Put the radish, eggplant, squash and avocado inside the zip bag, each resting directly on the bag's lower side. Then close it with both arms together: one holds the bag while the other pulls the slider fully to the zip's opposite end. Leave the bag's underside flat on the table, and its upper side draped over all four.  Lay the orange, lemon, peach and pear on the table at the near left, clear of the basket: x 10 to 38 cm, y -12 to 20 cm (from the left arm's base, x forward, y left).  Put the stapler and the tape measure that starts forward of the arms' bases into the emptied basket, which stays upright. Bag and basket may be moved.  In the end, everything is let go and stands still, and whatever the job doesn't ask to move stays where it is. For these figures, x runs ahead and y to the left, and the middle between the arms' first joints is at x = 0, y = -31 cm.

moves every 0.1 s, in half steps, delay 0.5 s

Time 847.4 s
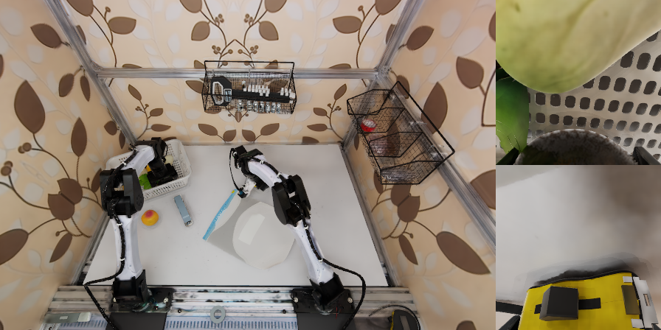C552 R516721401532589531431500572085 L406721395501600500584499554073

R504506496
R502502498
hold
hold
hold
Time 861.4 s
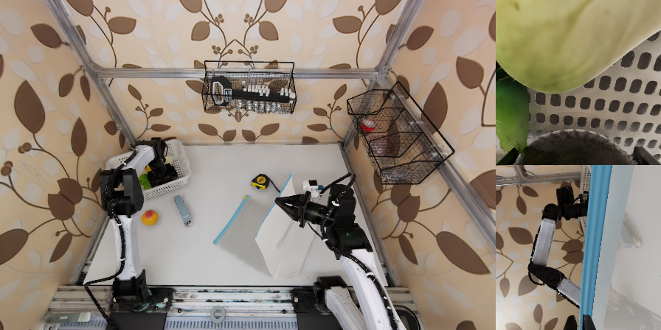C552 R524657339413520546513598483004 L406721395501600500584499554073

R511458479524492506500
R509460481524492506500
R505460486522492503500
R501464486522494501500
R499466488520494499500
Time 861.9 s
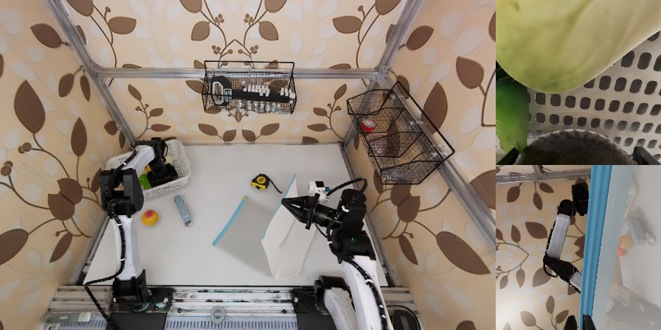C552 R527654337412511545506599486004 L406721395501600500584499554073

R499468490520496499500
R501470492520496499500
R501470492520496499500
R502474494518498499500
R500480496512498499500
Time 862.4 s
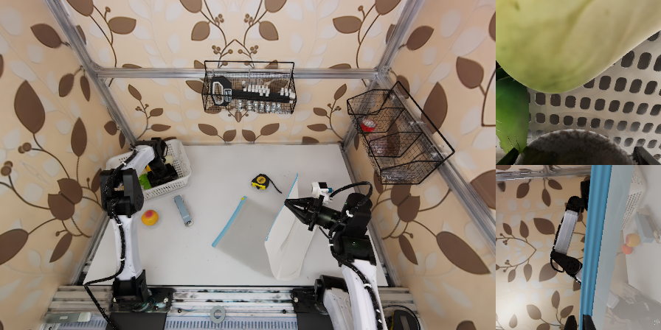C552 R529652335411507544502599489004 L406721395501600500584499554073

R500486498508500500500
R500492500
hold
hold
hold
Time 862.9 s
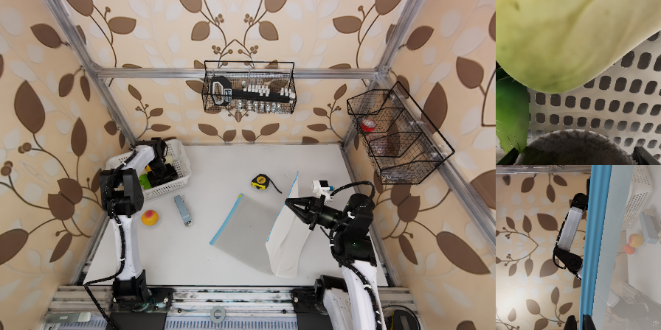C552 R529649334410504543502600495004 L406721395501600500584499554073

hold
L500474500
L498448500
L492406506504500500500
L485374511508500500500
L484354505514498501500
L484348493518496501500
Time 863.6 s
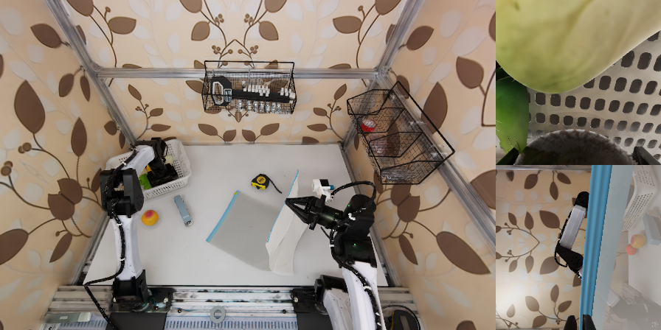C552 R529648333410503543502600498004 L406721395501600500584500554073

L506352472520494501500
L526340462528492500500
L549366455524492501500
L565406448514490499500
L577450445502490500500
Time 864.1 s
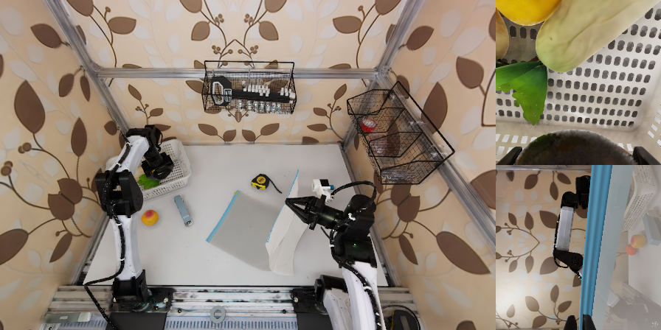C552 R529648333410503543502600498004 L405704399500600506584497554073

L556478458498490500500
L549484457498488500500
L551478455500488500500
L561472448500488500500
L552468461502490500500
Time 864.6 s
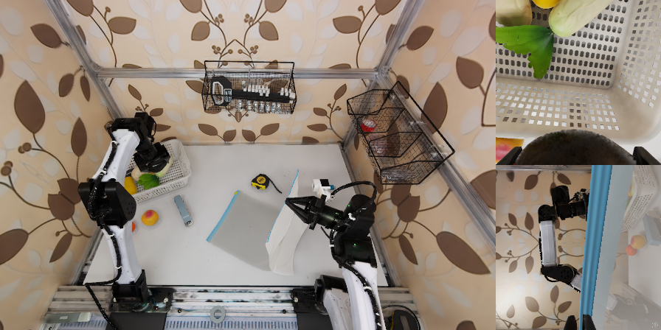C552 R529648334410503543502600498004 L411682391500599516582491556073

L555472456500490500500
L553478451498488500500
L560482440496488500500
L549478451498488498500
L551480453500488498500
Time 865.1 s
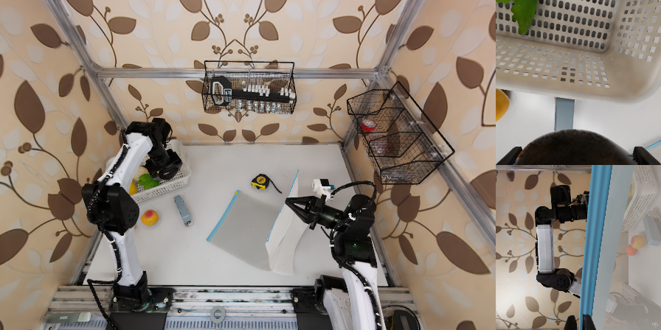C552 R529648334410503543502600498004 L424683382500600509581495559073

L553486451500488498500
L563490442498488498500
L555488454500490498500
L555490456502488498500
L555496454502486496500
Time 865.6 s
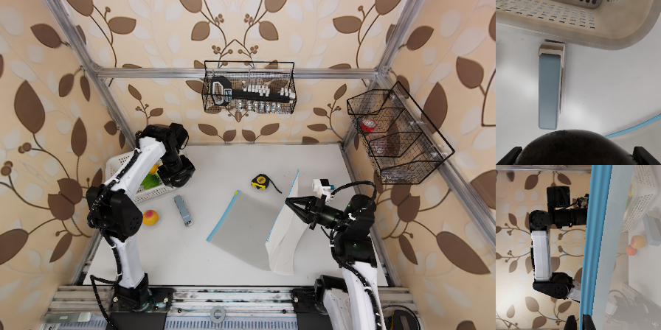C552 R529648334410503543502600498004 L437683373500600505580497560073

L563500448500486496500
L554496461502488496500
L556500462504488494500
L556506458504486494500
L565510452504486494500
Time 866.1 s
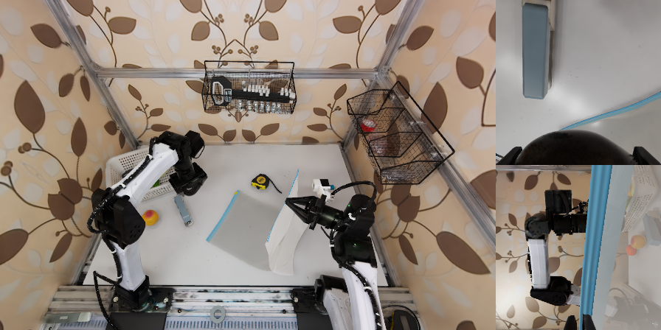C552 R529648334410503543502600498004 L449685363499600500577501564073

L558502462506488494500
L558504464506488494500
L558508462505486492500
L565516454504486494500
L556508462504488494500
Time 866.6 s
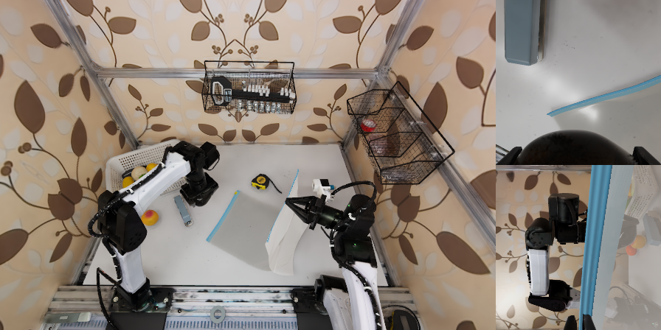C552 R529648334410503543502600498004 L459688355498600498575503566073

L558508462505488492500
L558516462504488494500
L563524454502486494500
L556516462502488494500
L556526462500488496500
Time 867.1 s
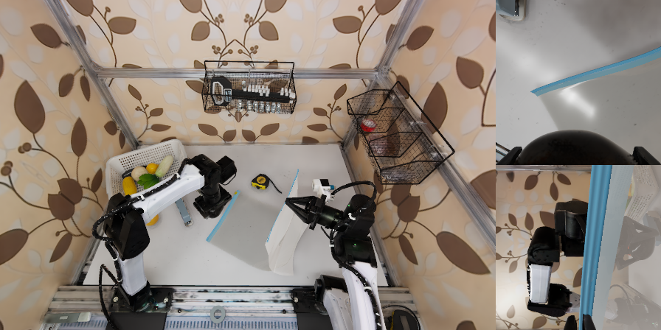C552 R529648334410503543502600498004 L472693346498600499574503568073

L558536462498488498500
L563546456496488500500
L550538463496490500500
L538548472498490498500
L527558484498490498500
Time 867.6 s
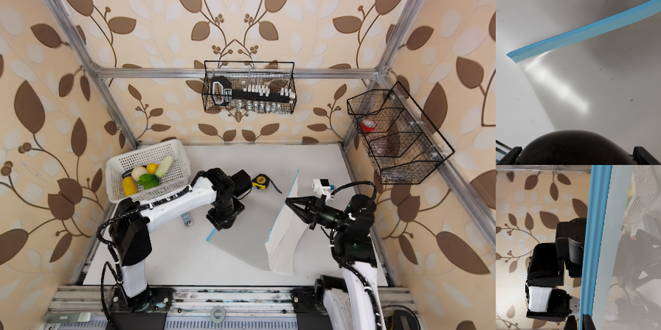C552 R529648334410503543502600498004 L484696337501600502572498570073

L521568487498490498500
L517552491498492498500
L516544493
L514536497
L508540498
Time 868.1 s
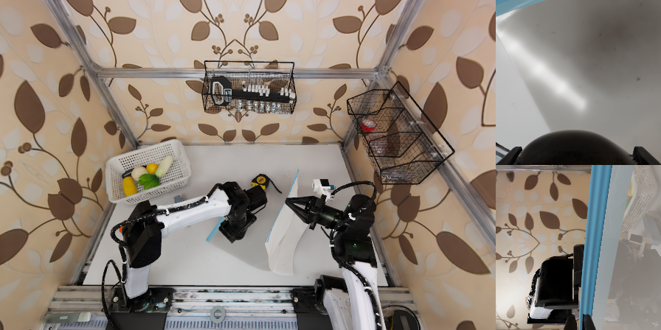C552 R529648334410503543502600498004 L493704331500600501570499572073

L506540496
L506534496
L506524496
L504520496
L502522494
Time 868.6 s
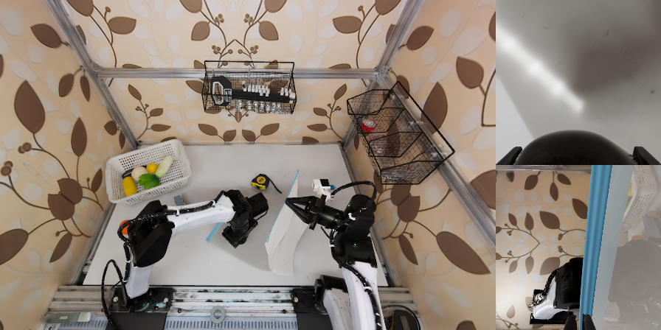C552 R529648334410503543502600498004 L494713331501600501567499574073

L500526494
L500524492
L500522494
L502514494
L500510494
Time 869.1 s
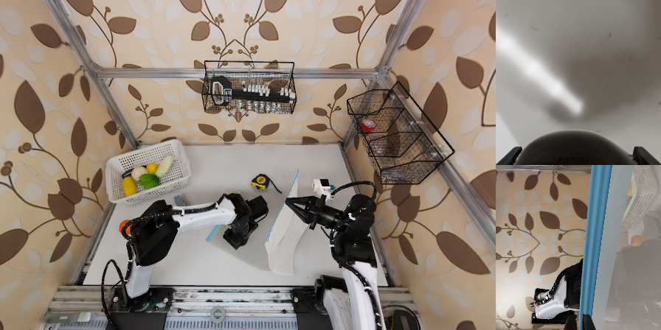C552 R529648334410503543502600498004 L495718331501600501567498574073

L500510492
L498508492
L498508492496498502516
L498508492496498502516
L498508492496500502510
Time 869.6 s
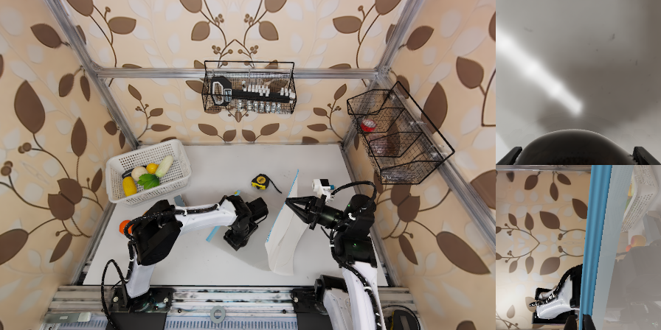C552 R529648334410503543502600498004 L495721331502600501567498574073

L498506492
L498502494
L500500496
hold
hold
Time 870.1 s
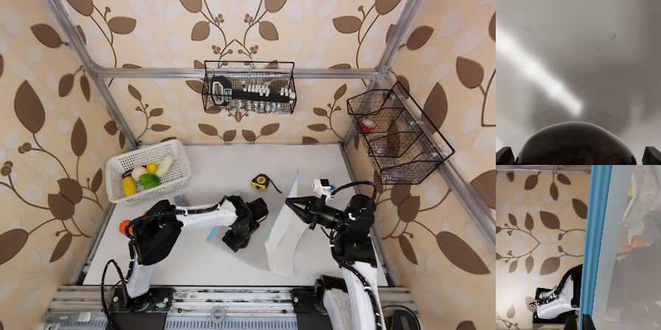C552 R529648334410503543502600498004 L495721331501600501567498574088

hold
hold
hold
hold
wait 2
L502450502
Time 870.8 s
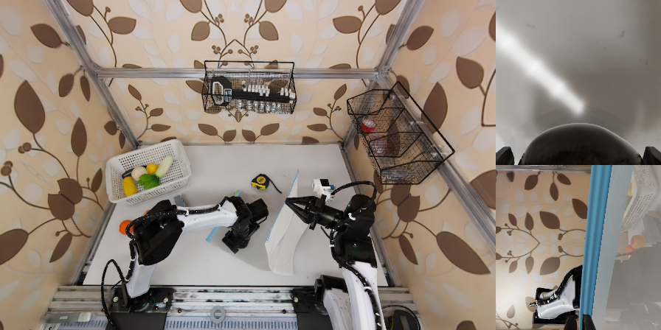C552 R529648334410503543502600498004 L495722330501600500567500574088

L500404502
L483374519504506500495
L460366533506512502495
L431392544508520505492
L415422557509524509492
L410446564511530511492
L435458548510526507495
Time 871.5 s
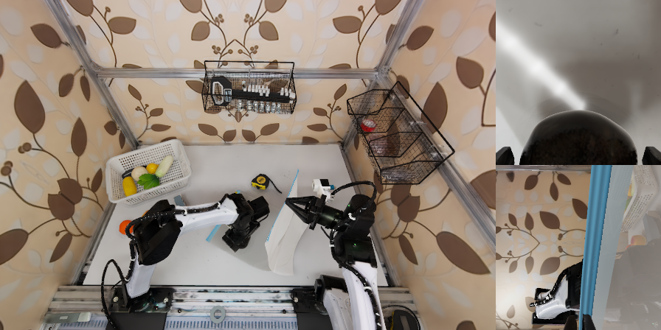C552 R529648334410503543502600498004 L496714331500600499567500574086

L443454552514528505500
L441450556516530503500
L432446566516532505500
L442450560516526503500
L442450560516528505500
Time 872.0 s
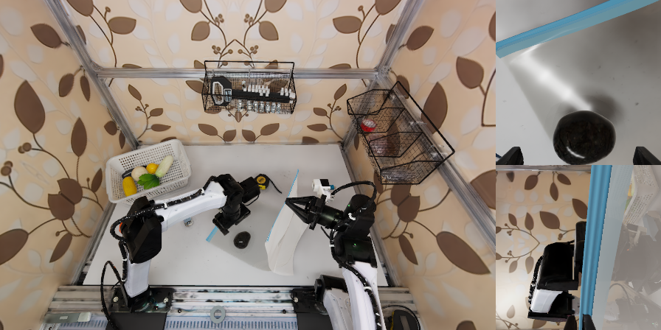C552 R529648334410503543502600498004 L484703340496600500574503567074

L442448560518530505500
L432444568518532505500
L442448560518526503500
L440446560518528505500
L440446560518530507500
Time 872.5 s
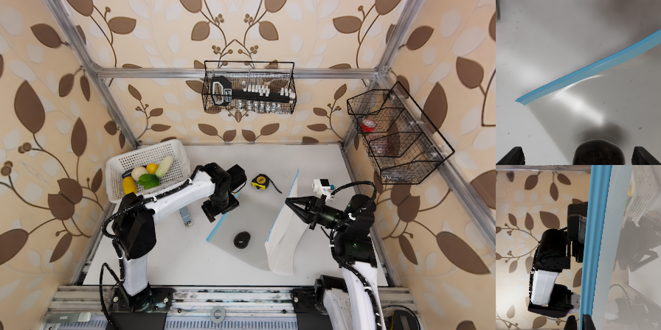C552 R529648334410503543502600498004 L474699348493600503581504558073

L432442570520532507500
L444448560520526505500
L440448560520526507500
L440444562520530507500
L434440572522532507500
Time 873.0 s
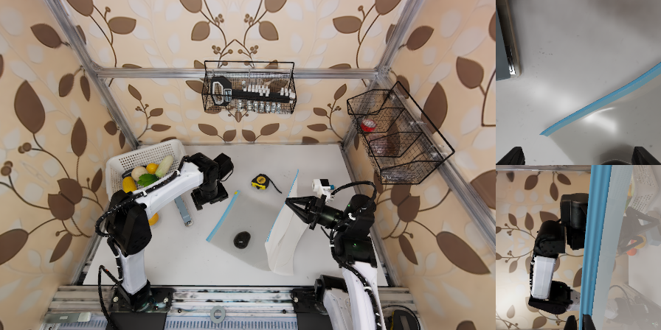C552 R529648334410503543502600498004 L464696357491599507589505546073

L444444564520526507500
L440448562521526509500
L440448562519530509500
L430448570519532511500
L442456562519524509500
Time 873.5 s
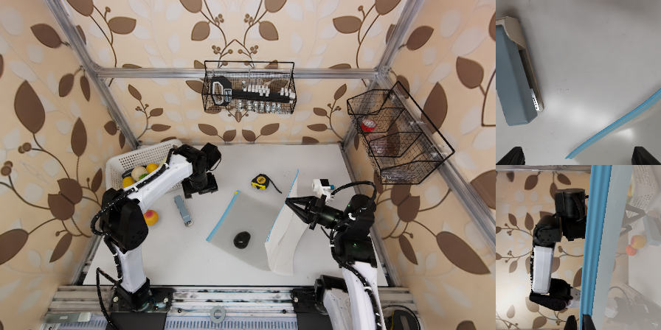C552 R529648334410503543502600498004 L454691366490599512594506533073

L440464564517526511500
L440472566515530513500
L433468578517532513500
L442472568517526511500
L442478570519526511500
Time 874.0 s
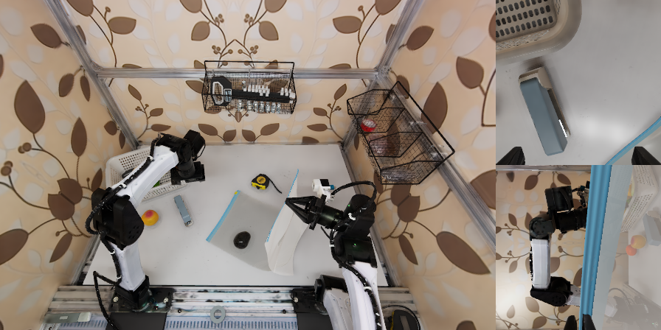C552 R529648334410503543502600498004 L443685376490598520598506521073

L442484574519530511500
L435486586523534511500
L445484578523528509500
L449492577523528509500
L451498579523532509500
